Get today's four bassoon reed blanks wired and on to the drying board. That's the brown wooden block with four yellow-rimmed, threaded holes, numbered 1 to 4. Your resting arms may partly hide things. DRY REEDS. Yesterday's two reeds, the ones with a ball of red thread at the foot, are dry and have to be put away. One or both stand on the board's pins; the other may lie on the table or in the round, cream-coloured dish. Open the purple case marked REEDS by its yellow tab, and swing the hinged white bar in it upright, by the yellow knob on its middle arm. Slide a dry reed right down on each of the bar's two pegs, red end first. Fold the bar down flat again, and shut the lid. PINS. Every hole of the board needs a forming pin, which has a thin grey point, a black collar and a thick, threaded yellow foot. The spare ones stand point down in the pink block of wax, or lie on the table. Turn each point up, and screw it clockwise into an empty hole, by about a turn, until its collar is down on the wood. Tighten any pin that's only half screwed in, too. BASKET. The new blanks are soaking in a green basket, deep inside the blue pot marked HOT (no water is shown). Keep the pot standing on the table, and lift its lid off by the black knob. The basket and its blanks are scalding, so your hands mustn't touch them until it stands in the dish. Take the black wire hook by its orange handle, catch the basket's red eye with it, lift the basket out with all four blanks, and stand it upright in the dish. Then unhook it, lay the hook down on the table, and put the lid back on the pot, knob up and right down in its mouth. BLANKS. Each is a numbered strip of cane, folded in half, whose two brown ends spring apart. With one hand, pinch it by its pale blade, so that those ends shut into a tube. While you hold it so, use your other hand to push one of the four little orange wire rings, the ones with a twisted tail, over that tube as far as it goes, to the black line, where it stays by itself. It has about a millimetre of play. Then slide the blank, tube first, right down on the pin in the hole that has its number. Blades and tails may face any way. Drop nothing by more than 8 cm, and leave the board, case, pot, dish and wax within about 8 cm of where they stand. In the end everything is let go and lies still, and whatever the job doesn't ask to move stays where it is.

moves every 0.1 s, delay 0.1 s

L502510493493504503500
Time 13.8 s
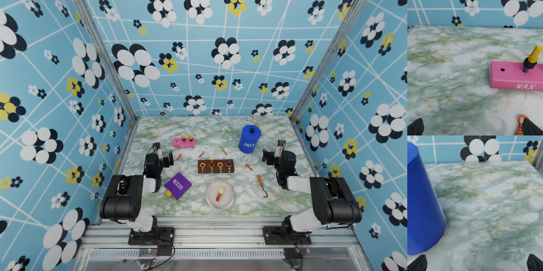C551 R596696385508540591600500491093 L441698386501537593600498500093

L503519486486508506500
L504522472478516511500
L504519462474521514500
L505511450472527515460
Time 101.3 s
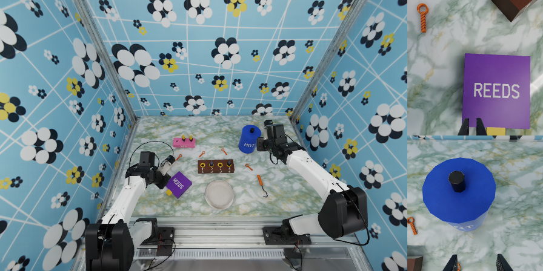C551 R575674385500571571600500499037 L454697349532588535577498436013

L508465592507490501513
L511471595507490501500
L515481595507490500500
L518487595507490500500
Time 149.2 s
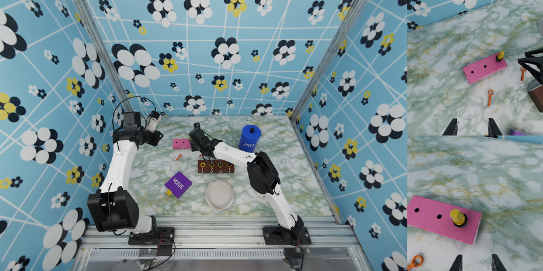C551 R488696402476565572596504529028 L445660386531571564590500457030

R485484512512498503500
R490484510510500504500
R491486508508500504500
R492488507507500503500
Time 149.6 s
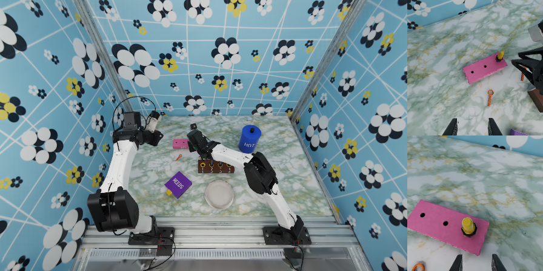C551 R485695404473560575595502532028 L445660386531571564590500457030

R492488506506500503500
R493490506505500503500
R493492504504500503500
R495494503502500502500
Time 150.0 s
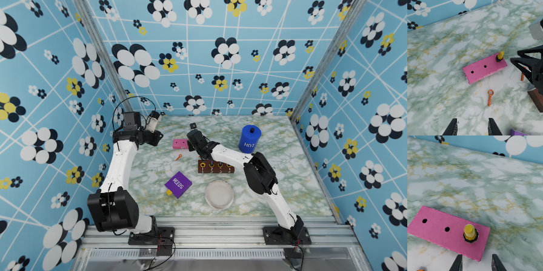C551 R484694405473557578595502532028 L445660386531571564590500457030

R497495502
R498495501
R499496501
hold
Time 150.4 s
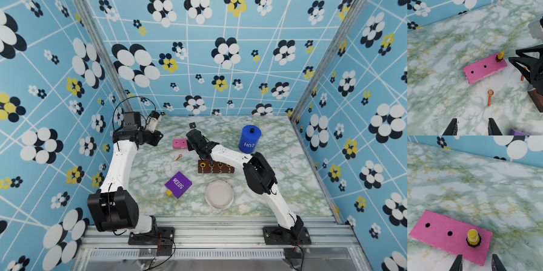C551 R483693405472555578595502532028 L445660386531571564590500457030

hold
R501502499
R501503499
R501503499
R501503499
R501502499
R501503499
R501502499
R501502499
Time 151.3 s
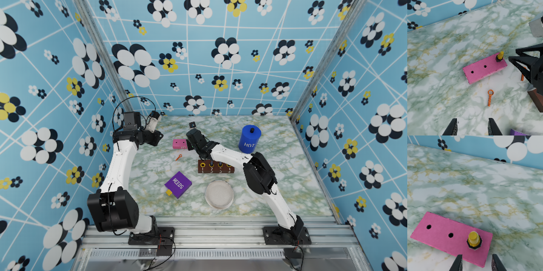C551 R482692406472555579595503532028 L445660386531571564590500457030

R501502499
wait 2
R500503500
R499504501
R497508504500499499500
R495512507
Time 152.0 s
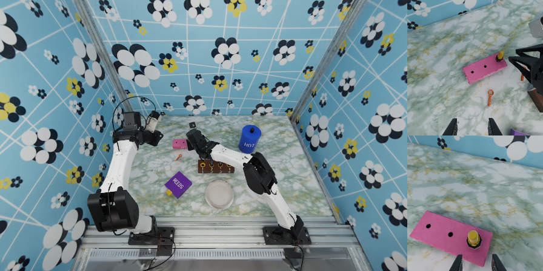C551 R483693406472555578595502532028 L445660386531571564590500457030

R493513510500499498500
R493510512
R494506514
R495504514
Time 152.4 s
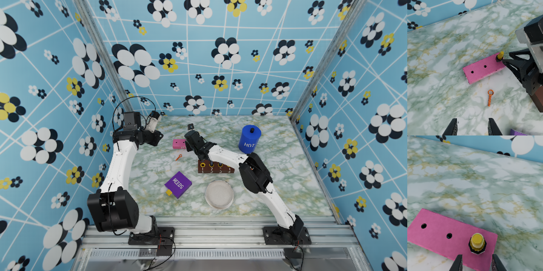C551 R480698408473557578595501533028 L445660386531571564590500457030

R496503513
R497504512
R499503511
R500501509
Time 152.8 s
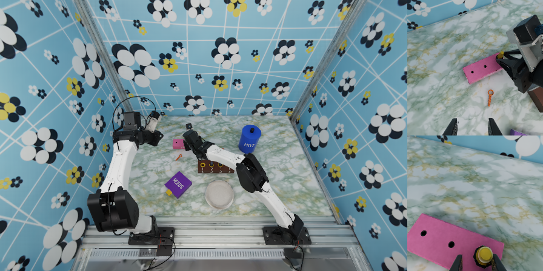C551 R478700410472556578594501533028 L445660386531571564590500457030

R501499506
R501499504
R501499503
R501499504
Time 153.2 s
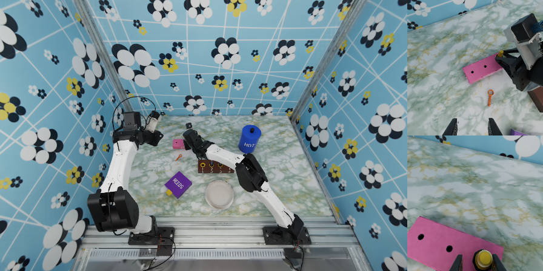C551 R478700411473556578594500533028 L445660386531571564590500457030

R501499504
R501499503
R500500502500500501472
R499500501500500501472
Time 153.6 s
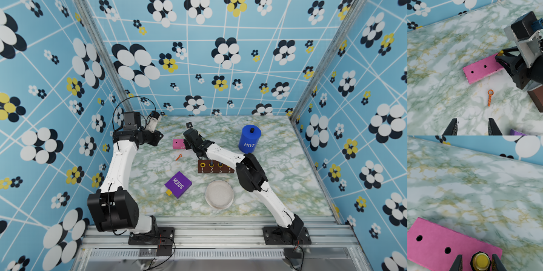C551 R478700412472556578594500533020 L445660386531571564590500457030

R498501499500500501489
R498502499500500500489
R498501499500500501489
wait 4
R500500499500500500490
R501499499
R502493499499500499490
R503487498
R502479498
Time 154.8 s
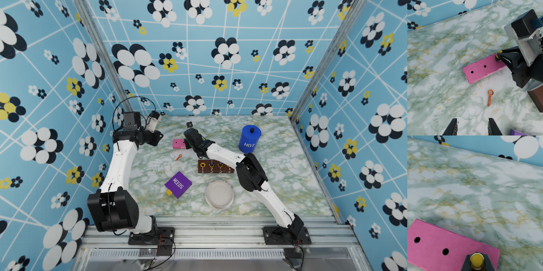C551 R479699413472556578594501533011 L445660386531571564590500457030

R501471499
R501467500
R500469501502500501490
R502480500
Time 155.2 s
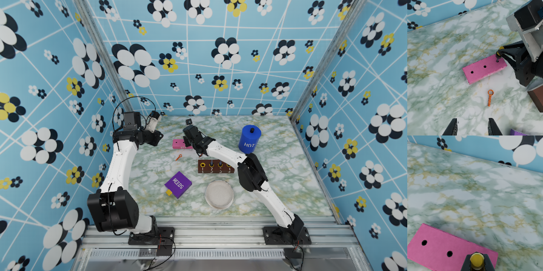C551 R478693413472556578594501534011 L445660386531571564590500457030

R503488499
R503489499
R503489499
R503488499
R502488499
R502488499
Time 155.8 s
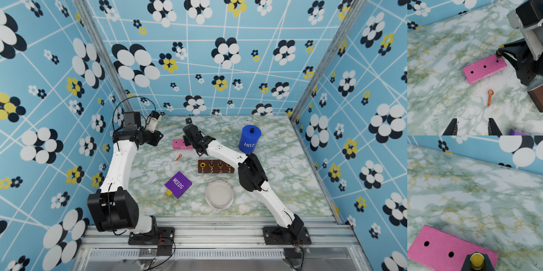C551 R478693413472557577594501534011 L445660386531571564590500457030

R501487500
R501486501
R501486501
R501486501
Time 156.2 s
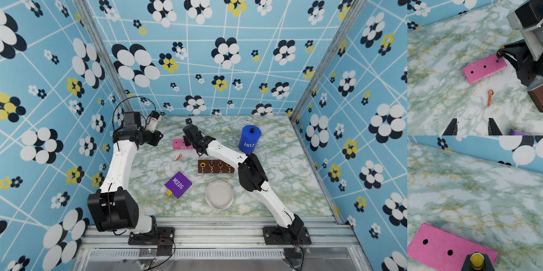C551 R478693413472557577594500534011 L445660386531571564590500457030

R500487501
R500490501
R500496501
hold
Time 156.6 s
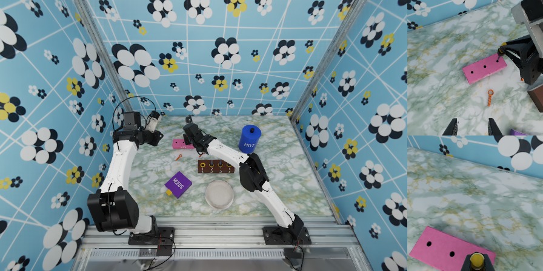C551 R478690413472556578594501534011 L445660386531571564590500457030

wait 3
R500502501
hold
R499502501
hold
R499502500
R500504500
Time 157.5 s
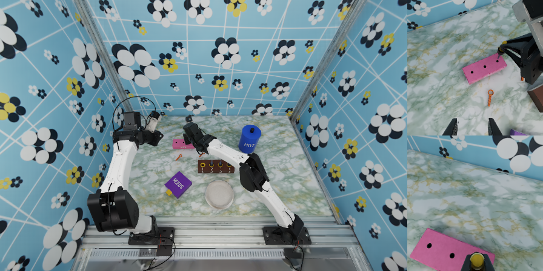C551 R478688413472555578594501533011 L445660386531571564590500457030

R500505500
R500505500
R500504498498500500490 L508496498501498498500
R500504497496500499490 L515491496502497495500
R503500492490499504490 L534481487505495490500
R506498487484498508490 L550471478507495486500
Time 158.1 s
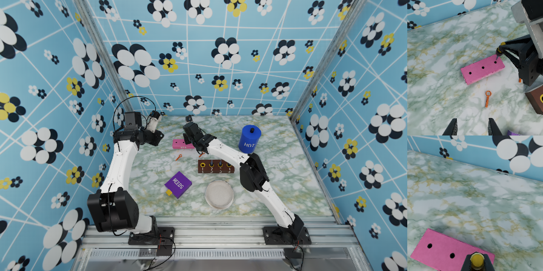C551 R478687413471555578594501533011 L447659386532570564591497458030

R516500476471498516490 L563462466509495480500
R528491469462499523490 L567456460511494475500
R540478459454503530490 L564461453509493468500
R545472451450505534490 L561465449507493463500
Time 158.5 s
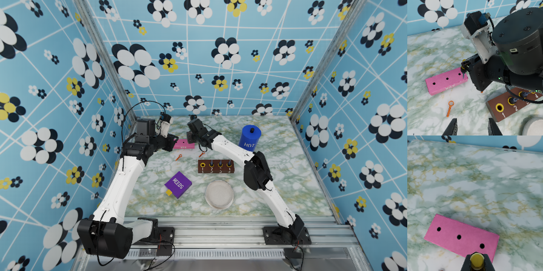C551 R484687409463568564593522530011 L469649373545557568588484455030

R542473439446507534490 L553477447502492458500
R537479430443507533490 L548485447499492455500
R531481421440507531490 L538500458495492459500
R529480416438507530490 L531509469493492463500
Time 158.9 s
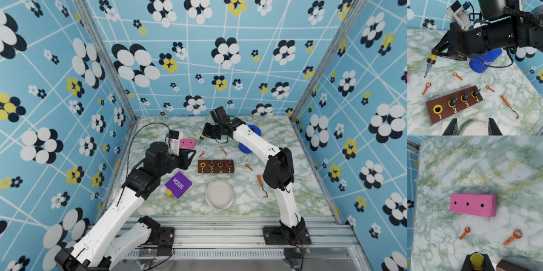C551 R501676398445574538581559501011 L490647350565537567575453453030

R523473412438506529490 L521511489494492474500
R520467411439505528490 L517512500495493483500
R515465416444504525490 L509504507498494490500
R513467423448503522490 L505501508500495495500
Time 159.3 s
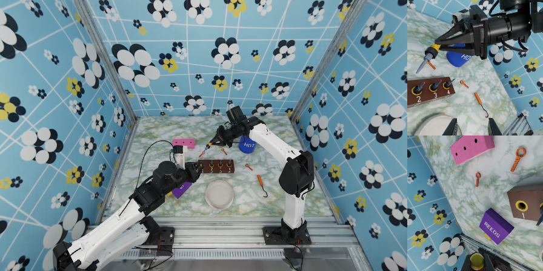C551 R509668377427568506561569460011 L498654343570529565564434461030

R509476440459502516490 L502498506502497497500
R506485454469501511490 L501497504502497498500
R503492470479500507490 L500497503502498498500
R502496479485499505490 L499498502502498498500
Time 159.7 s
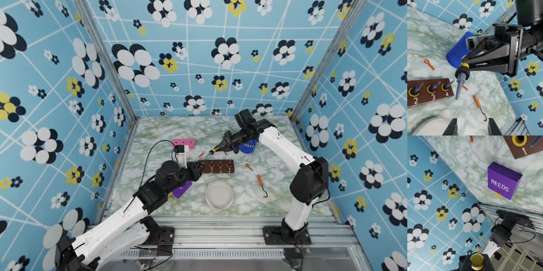C551 R512661363418556490549561437011 L499655344570529566563432463030

R502497484489498504490 L499498502502498499500
R502498486490498503490 L499499502502498499500
R502499486491498502490 L499499501
R502499486491498502490
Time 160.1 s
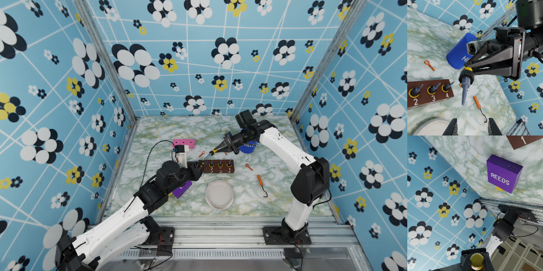C551 R512660362416553488547559435011 L499655345569528566563432463030

R502499488493499502490
R502499491495499501490
R501498495
R500497499
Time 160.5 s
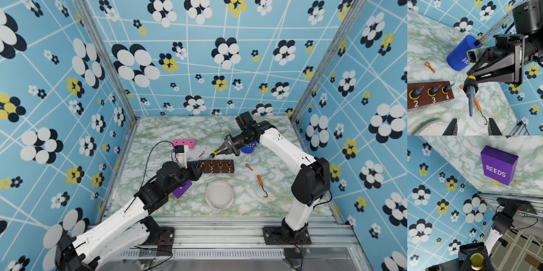C551 R513661359416551483547555431011 L499654345569527567563432463030

R500498501
R500498501
R500498502
R500498502
R500498502
R500498502
R500498501
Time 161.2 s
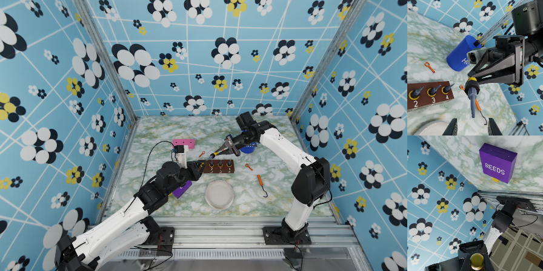C551 R513660358416551482547554431011 L499654345569527568563432463030

R500499501
hold
hold
hold
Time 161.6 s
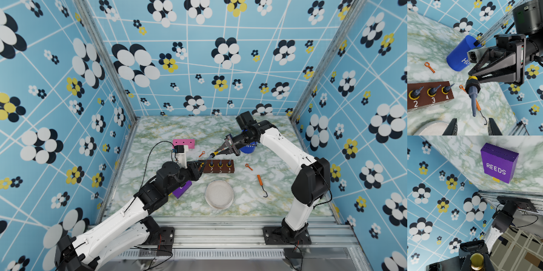C551 R513660358416551483547555431011 L499654345569527568563432463030

hold
L501501502499499501500
L502502504499497502500
L506502507499497502500
L509500511500497502500
L512498514
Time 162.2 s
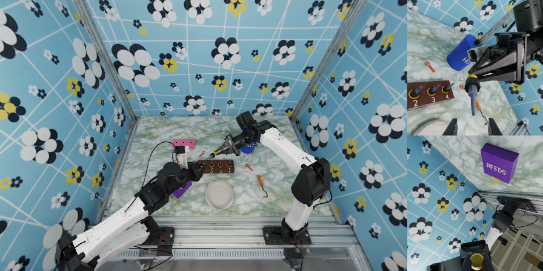C551 R513660358416551483547555431011 L500656345568528568564433464030

L514491516502498499500
L514486516504498497500
L512483516505498496500
L511483516504499496500
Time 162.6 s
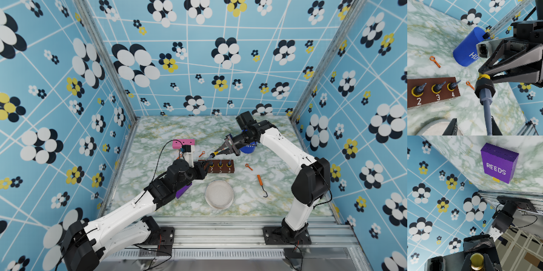C551 R513660358416551483547555431011 L504661348566534567568435467030

L510485515504499496500
L508486512503499497500
L506487509503499497500
L504485507503499497500
